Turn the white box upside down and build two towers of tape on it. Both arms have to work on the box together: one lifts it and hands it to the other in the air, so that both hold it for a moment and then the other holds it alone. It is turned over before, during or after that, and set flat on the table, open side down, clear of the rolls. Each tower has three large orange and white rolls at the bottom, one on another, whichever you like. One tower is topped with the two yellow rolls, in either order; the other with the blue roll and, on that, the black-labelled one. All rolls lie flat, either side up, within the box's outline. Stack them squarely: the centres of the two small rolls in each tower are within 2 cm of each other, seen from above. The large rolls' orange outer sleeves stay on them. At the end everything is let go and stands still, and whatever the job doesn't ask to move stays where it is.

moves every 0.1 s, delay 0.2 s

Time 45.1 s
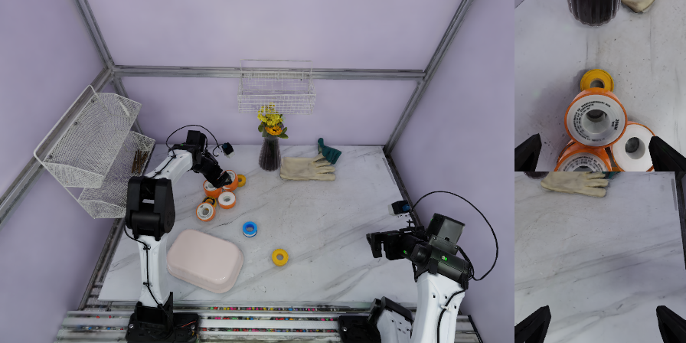C550 R593677338488571569599501516095 L466698413549581532559497419095

hold
hold
hold
hold
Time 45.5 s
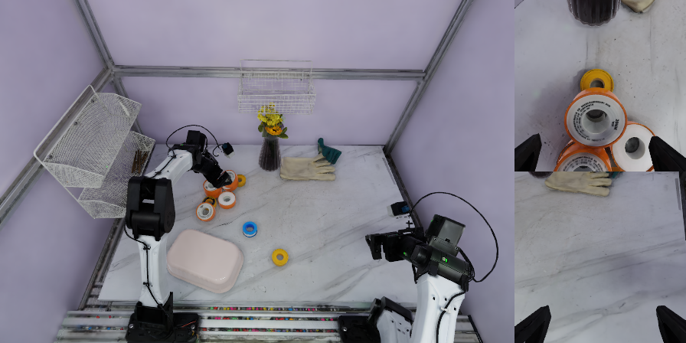C550 R592677338487571569599501517095 L466698413549581532559497419095

L503508503500500501500
L507517505499500502500
L510523507
L510526509
L507521510
L503515511502497502500
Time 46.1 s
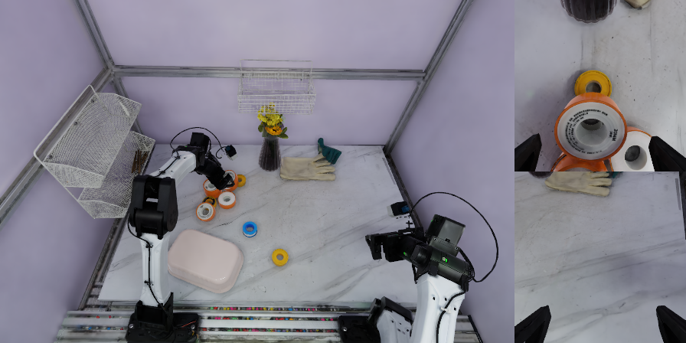C550 R592677338487571569599501517095 L470704413550582529557495418095

L500507509502497502500
L498503507502497502500
L497501506502497501500
L497501505502497501500
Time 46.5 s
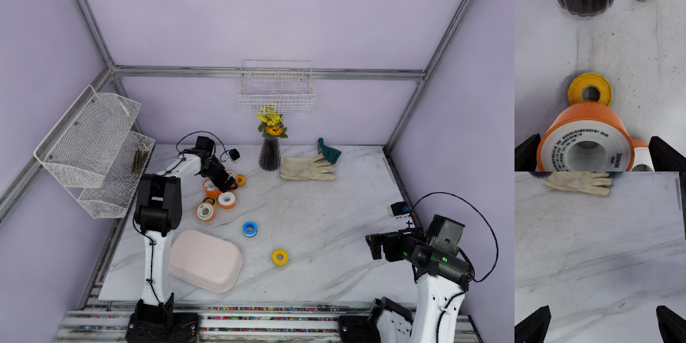C550 R592677338487571569599501517095 L471708414549582530557496418095

L497501505502498501500
L497502503
L497503502
L498503500
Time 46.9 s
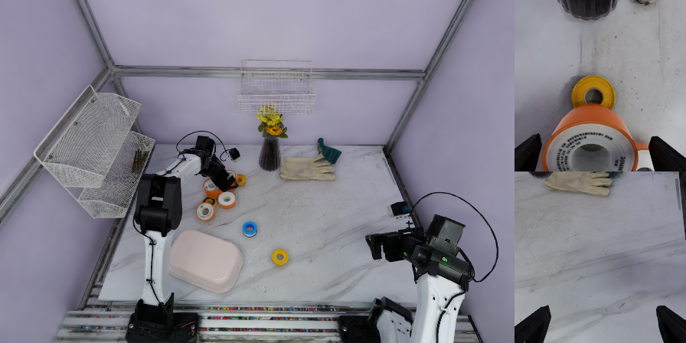C550 R592677338487571569599501517095 L471707416549581532558497418095

L498503499
L499503498
L499503498
L499502498
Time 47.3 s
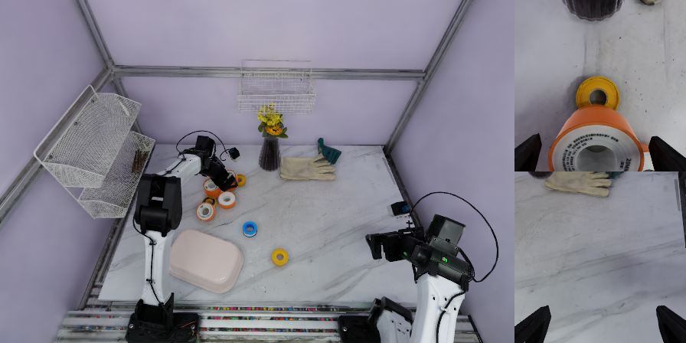C550 R592677338488571569599501517095 L471708416548581533559498419095

hold
hold
hold
hold
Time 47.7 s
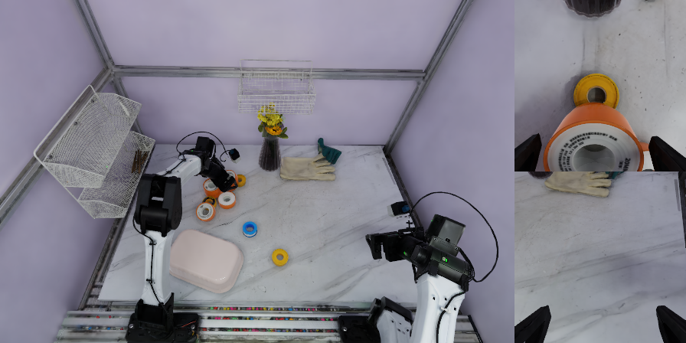C550 R592677338488571569599501517095 L471708416548582532559497419095

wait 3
L501499500500500500464
L501498500500500500464
L501498500500500500480
L500499500500500500491
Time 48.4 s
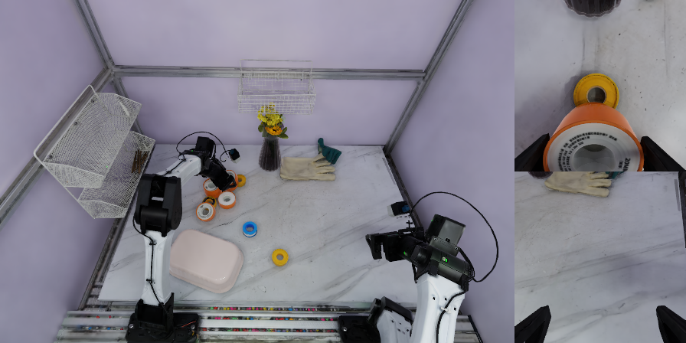C550 R592677338488571569599501517095 L471708416548582532559498419068

L500499500500500500492
L500499500500500500492
L502488501
L504477502
L504456494498498502490
L504440487498497504490
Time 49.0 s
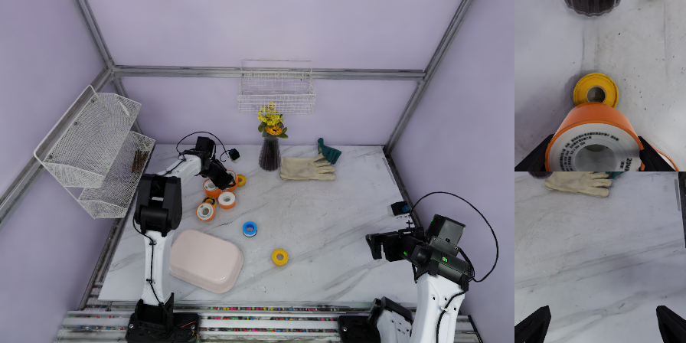C550 R592677338488571569599501517095 L471708415548582531559497419067

L493449458495495506490
L481459434494493508490
L470471417494491509490
L467481417494491510490
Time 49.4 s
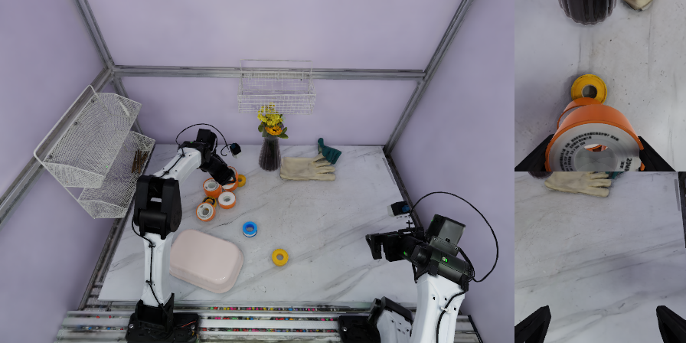C550 R592677338488571569599501517095 L470697406542586528561495421067

L466489421494490510490
L465493423494490510490
L464494422494490511490
L463493421494490511490
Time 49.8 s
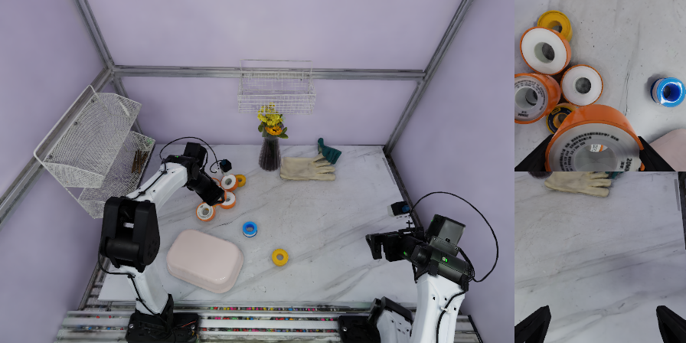C550 R592677338488571569599501517095 L460693378532592523568495426067

L465494422494490511490
L465496422493490510490
L470499434493492509490
L475500446493493508490
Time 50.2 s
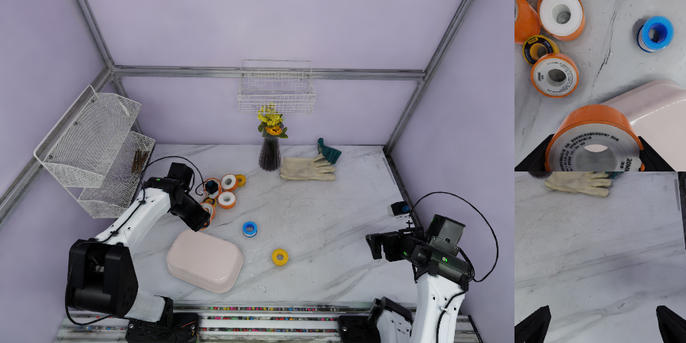C550 R592677338488571569599501517095 L450691354521596521574499433067

L484501467494496506490
L490502481496497504490
L494501490497498502490
L495501493
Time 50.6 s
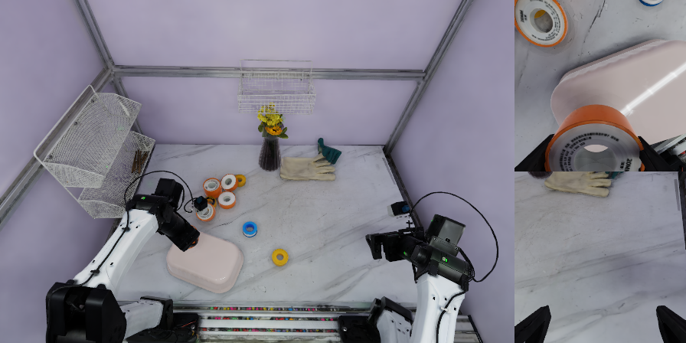C550 R592677338488571569599501517095 L444691342514597518577500436067

L496500495
L497500495
L498500496
L498499497
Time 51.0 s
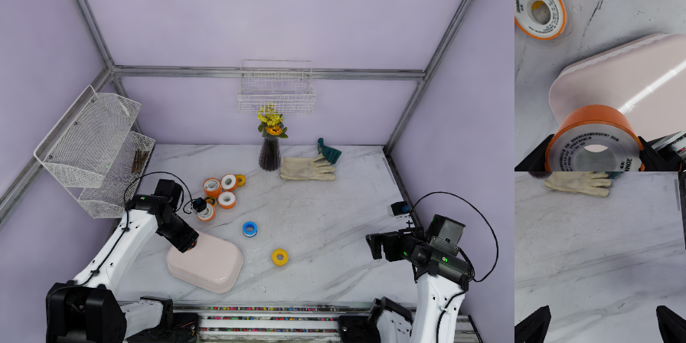C550 R592677338488571569599501517095 L443691341514598516577500437067

L499499499
hold
hold
hold
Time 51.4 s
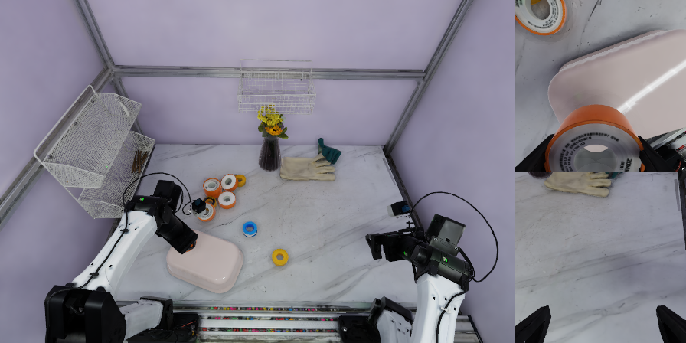C550 R592677338488571569599501517095 L443691340513598516578500437067

L500508502
L500514503
L500518504
L500512506
L500510508
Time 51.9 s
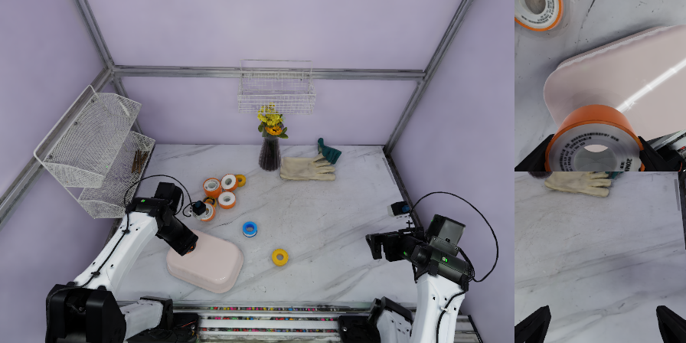C550 R592677338488571569599501517095 L443694339513598515578499437067

L500509507
L500511506
L501512505
L501512505
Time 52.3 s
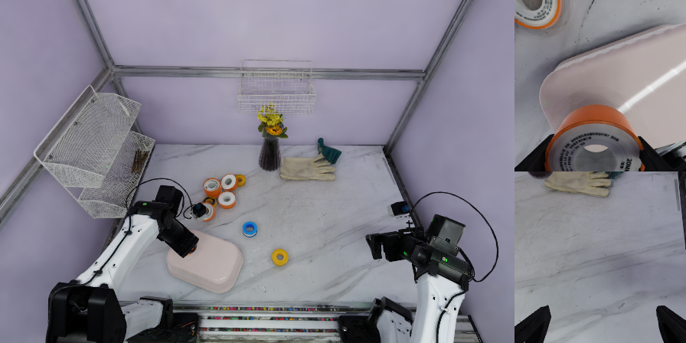C550 R592677338488571569599501517095 L443697340513598516578500438067

L501512505
L501509505
L501506505
L501504505
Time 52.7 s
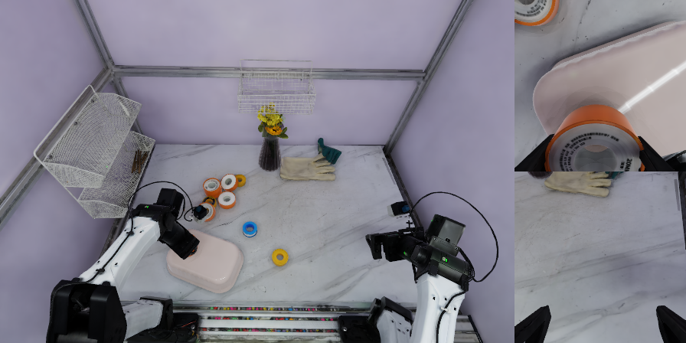C550 R592677338488571569599501517095 L443700340513598516578500438067

L501504504
L501504503
L501504503
L500503502
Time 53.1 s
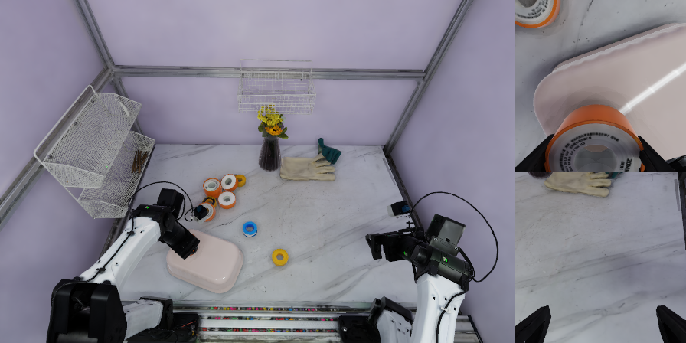C550 R592677338488571569599501517095 L443700340513598517578500438067

L500501502
hold
hold
hold
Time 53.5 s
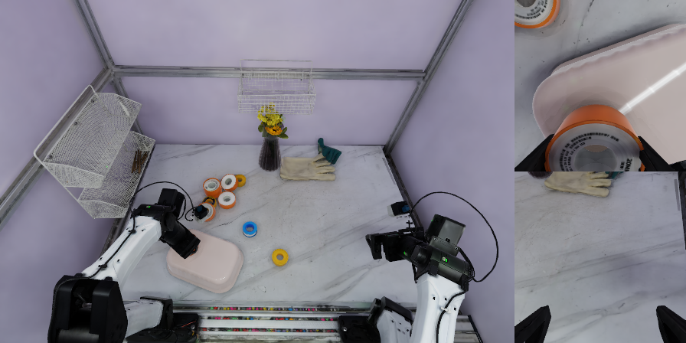C550 R592677338488571569599501517095 L443701341513598516578500438067

hold
L500500500500500500530
L500500500500500500530
L500500500500500500519
hold
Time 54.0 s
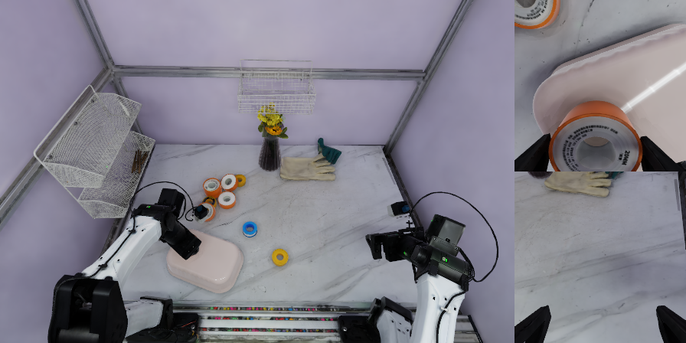C550 R592677338488571569599501517095 L443701341513598516578500438095

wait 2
L500490500
L500480499
L501460504501504500500
L502444509502507499500
L504453530502513498500
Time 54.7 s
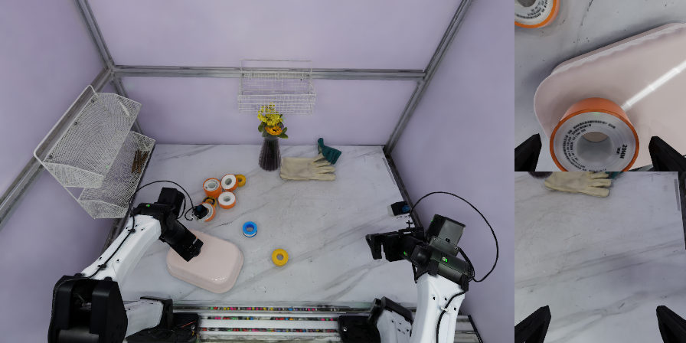C550 R592677338488571569599501517095 L443697341513598516578500437095

L507472545499518497500
L510500556497521496500
L512512563498523495500
L513514568502524494500
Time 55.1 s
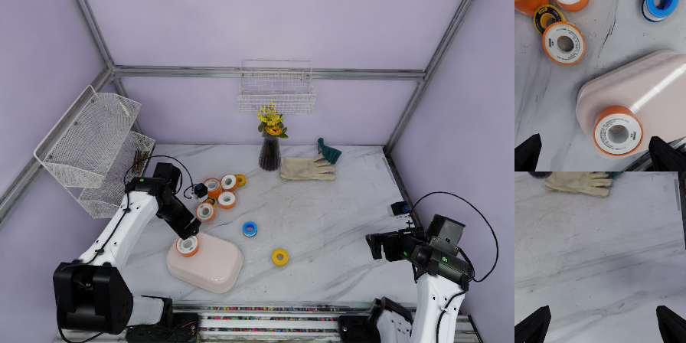C550 R592677338488571569599501517095 L444687359517598514567499426095

L514512574505525494500
L515511576507525493500
L515512575506525493500
L514512571505524493500
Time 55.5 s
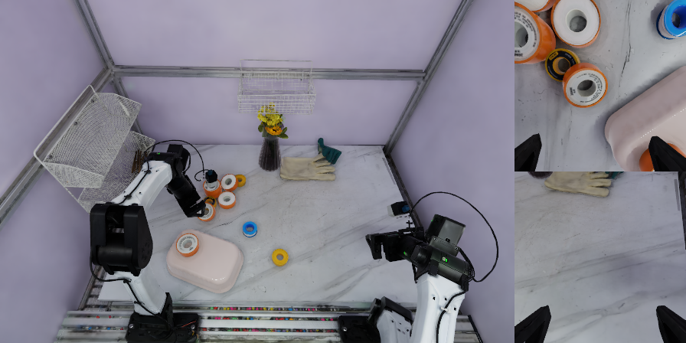C550 R592677338488571569599501517095 L447693380522597511551498414095

L514513565503523493500
L513511546501520494500
L511509530499516495500
L509504508496511496500
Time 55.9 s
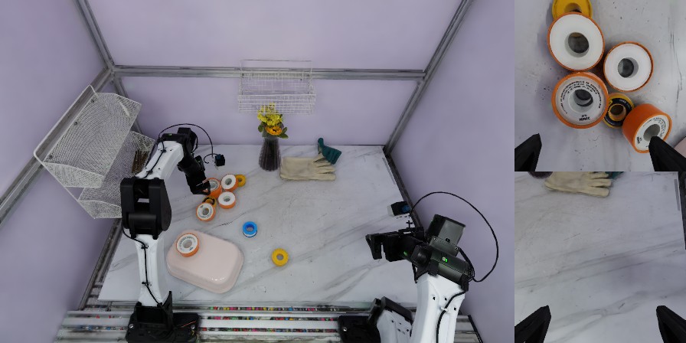C550 R592677338488571569599501517095 L450699406529595513531504405095

L507500497496507496500
L506499490495504496500
L506499490496502496500
L505498494497501497500
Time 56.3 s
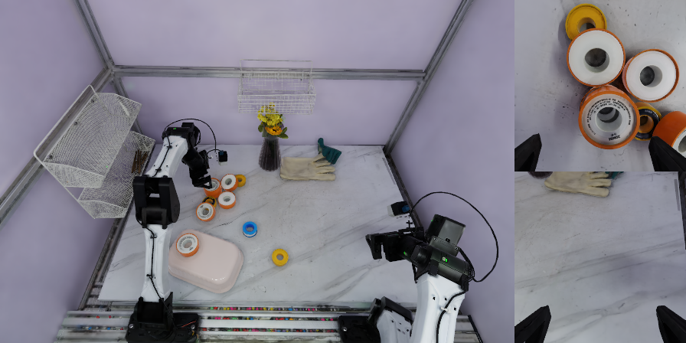C550 R592677338488571569599501517095 L451700410530595510523503403095

L505499495498501497500
L504499496498501497500
L503499498
L502499499
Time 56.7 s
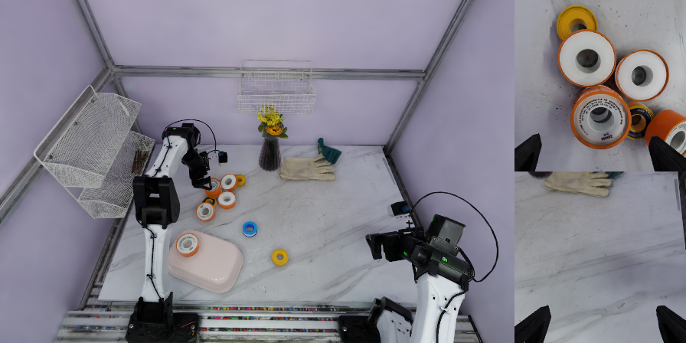C550 R592677338488571569599501517095 L452700408532594507522500402095

hold
L500503501
L500503501
L500502501
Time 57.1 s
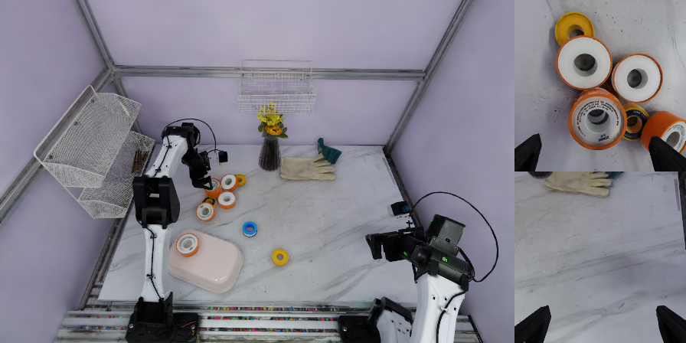C550 R592677338488571569599501517095 L453699408534594507521499402095

hold
hold
hold
hold
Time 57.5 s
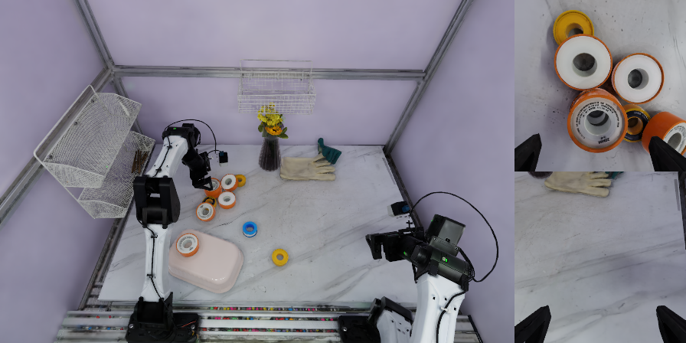C550 R592677338488571569599501517095 L453700408534594506521499402095

hold
L500510499
L500520498
L502528498
L503524502
L504513508505499501500
L504509508506499501500
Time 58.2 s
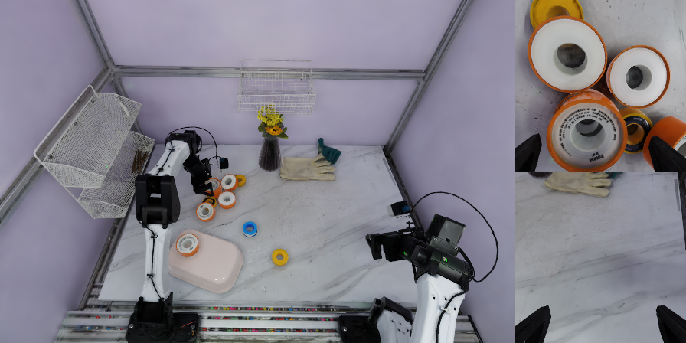C550 R592677338488571569599501517095 L453710406534594502521494402095

L503504506505499501500
L501500504503499501500
L501493504504499501500
L501493503503499501500
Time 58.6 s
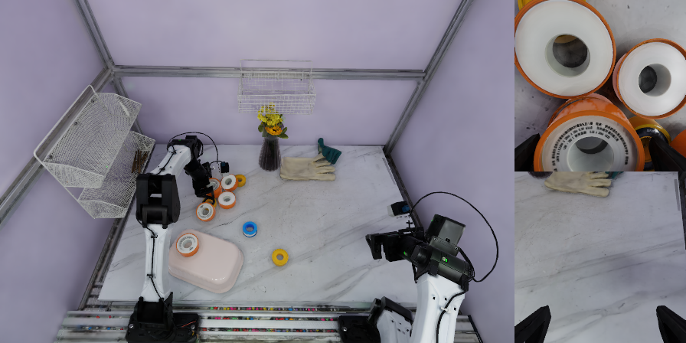C550 R592677338488571569599501517095 L453714407534594504522497402095

L501493503503499501500
L501493501
L501493500
L501493500
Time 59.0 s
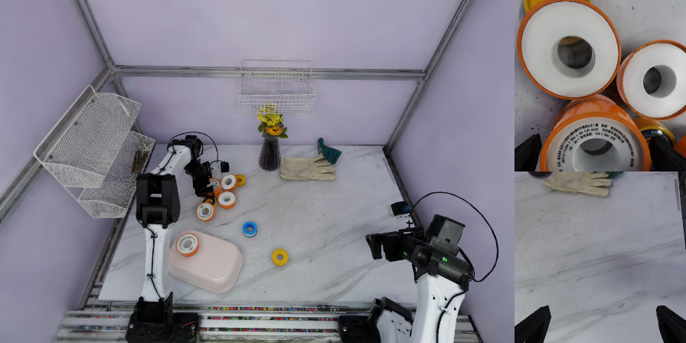C550 R592677338488571569599501517095 L453714408534594506522498403095

L501491501
L500491502
L500495501
hold
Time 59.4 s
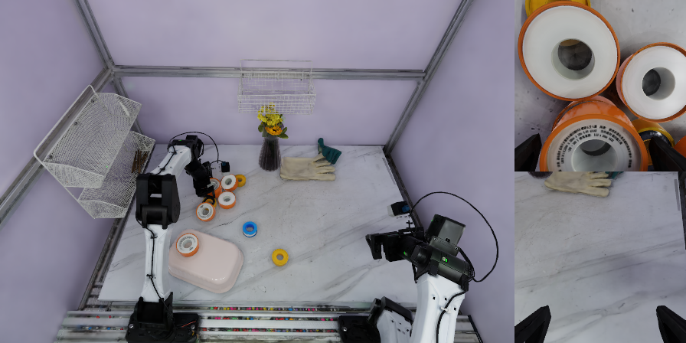C550 R592677338488571569599501517095 L453712408533594507522499403095

L499503499
L500503499
L500503499
L500502499
L500502499
L500502499
L500502499
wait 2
L500501500499500500464
L500501500499500500464
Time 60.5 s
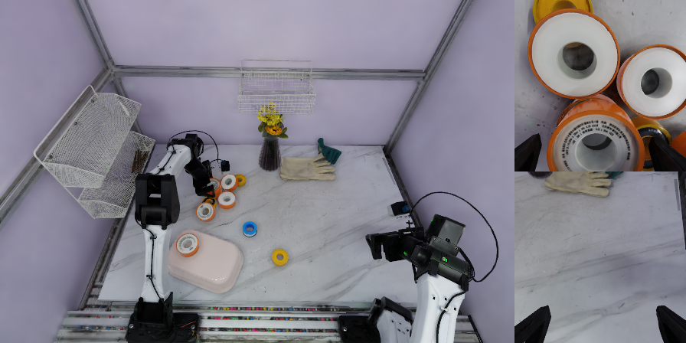C550 R592677338488571569599501517095 L453711408533594508523500403087

L500501500500500500481
L500501501500500500491
L500501500500500500492
L500501501500500500492
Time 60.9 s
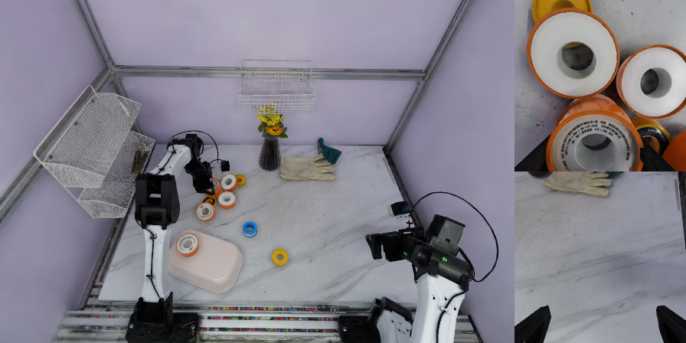C550 R592677338488571569599501517095 L453712408533594507523500403067

L499492501
L498483502
L496463501
L495449500500499500490
L498448477498497500490
L503455454495495500490
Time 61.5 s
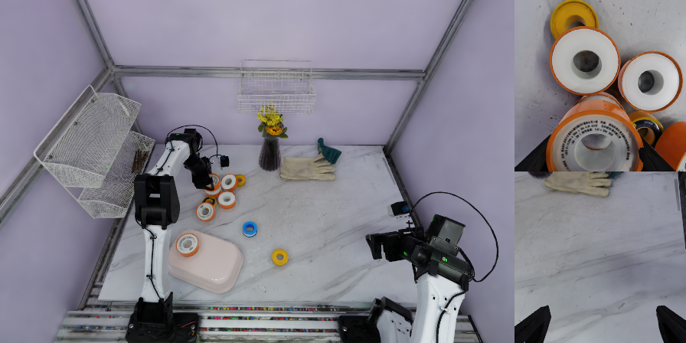C550 R592677338488571569599501517095 L453700410533594511523504403067

L508476429492494500490
L513478426498493500490
L518484429503493500490
L520489437507493500490
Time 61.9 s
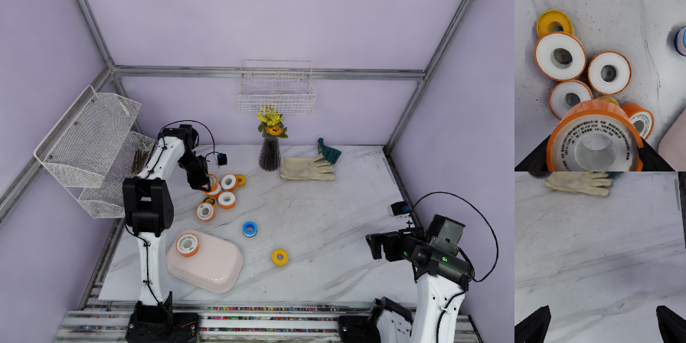C550 R592677338488571569599501517095 L454692390532595503527494404067

L519495442508492499490
L517499442507491499490
L517499441506490499490
L517498441506490499490
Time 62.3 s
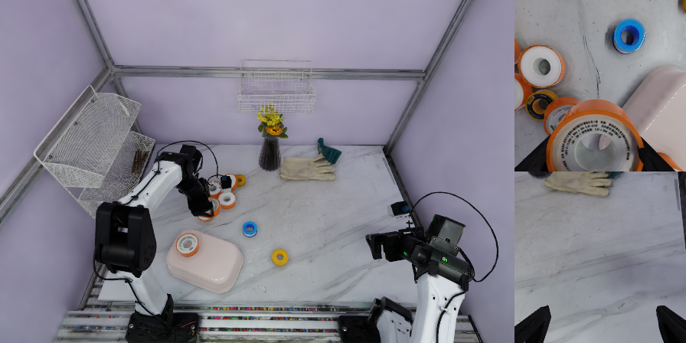C550 R592677338488571569599501517095 L460691363531595506531496405067

L517499443505490499490
L516500444504490499490
L512501457503490500490
L508502468502490500490
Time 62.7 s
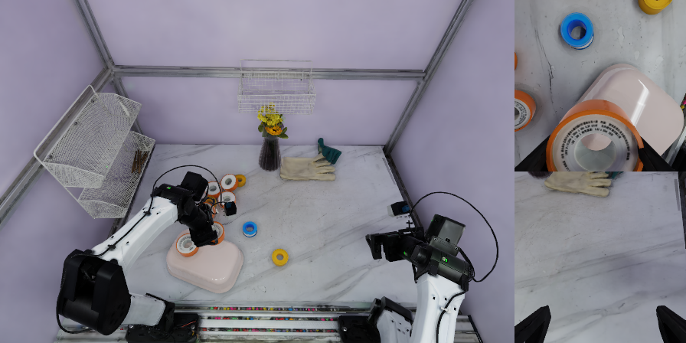C550 R592677338488571569599501517095 L466690340531594511535499406067

L503502486501491500490
L499503496500493500490
L498502503500495500490
L499502503501496500490
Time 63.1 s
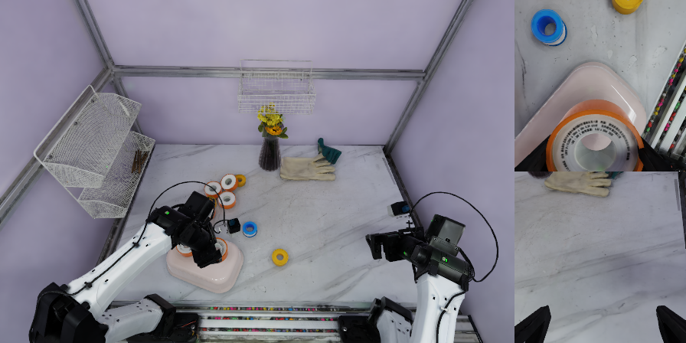C550 R592677338488571569599501517095 L468690331531594513540500408067

L499502503
L499502503
L499500503
L500499503
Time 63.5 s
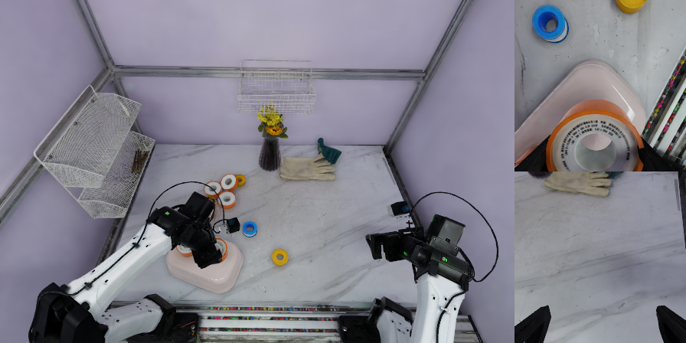C550 R592677338488571569599501517095 L468691331530595513542499409067

L501499502
hold
hold
hold
